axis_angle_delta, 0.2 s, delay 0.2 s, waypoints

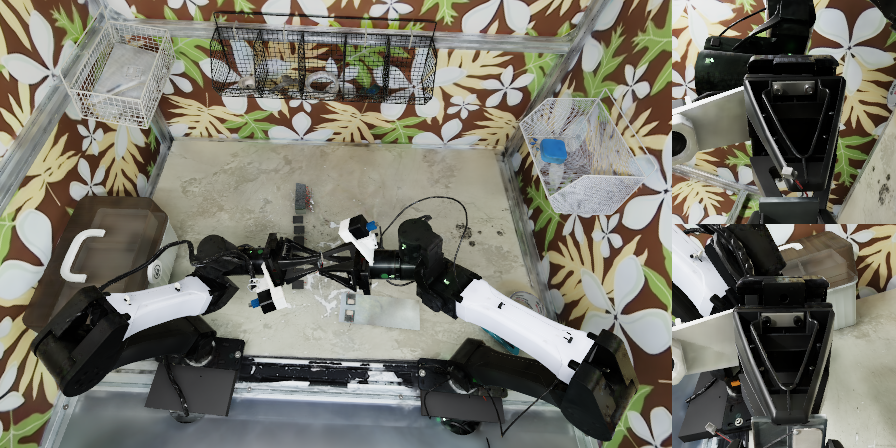R 138 21 273, 1 98 -19, 96 -6 -26, 35. L 142 43 275, 3 -98 18, -25 -18 -95, 22. Camera -169 -16 926, 52 3 -85, 9 -100 2

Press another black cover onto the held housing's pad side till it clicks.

right position: 0.0 -1.5 0.3; rotation: -0.33 0.94 0.02 0.3; gripper: 5.4
left position: -0.4 0.0 -0.2; rotation: 0.25 0.10 -0.96 2.3; gripper: 0.9
